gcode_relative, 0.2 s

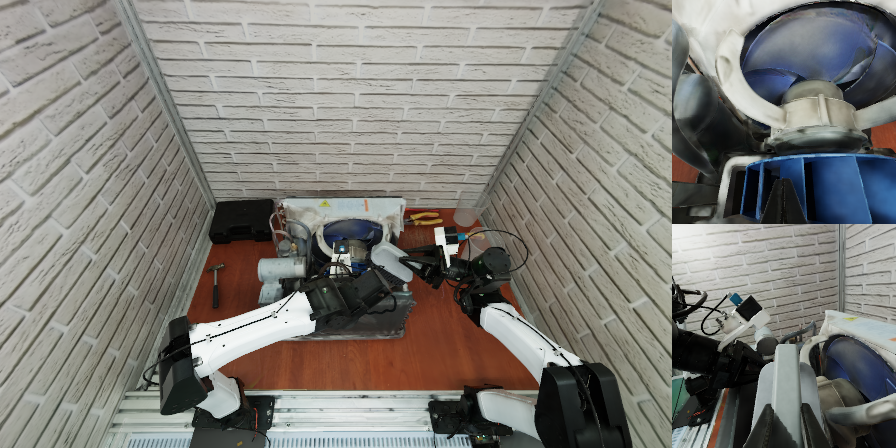R 286 -117 311, 21 97 8, 97 -19 -15, 16. L 274 43 248, 83 5 -55, 5 -100 -2, 0. Camera -95 53 861, 66 0 -75, 2 -100 2

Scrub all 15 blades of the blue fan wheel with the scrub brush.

T1 G91 G1 X0.2 Y1.0 Z-2.6 A0.1 B0.1 C0.0 S0.0
T2 G91 G1 X0.6 Y0.0 Z0.3 A0.0 B0.1 C-0.1 S0.0
